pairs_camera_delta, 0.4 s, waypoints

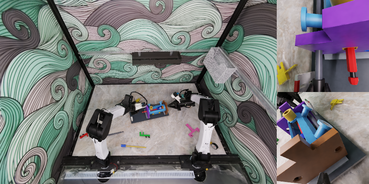R 270 121 973, -91 22 36, 25 -41 88, 0. L 9 143 973, 59 14 79, 21 92 -32, 15. Camera 905, -2 -64 -77

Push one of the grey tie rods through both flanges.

R: position x=-3 y=+4 z=-3 rotation rx=-2.4 ry=-2.3 rz=+1.7 | L: position x=+0 y=+0 z=+0 grip=-15
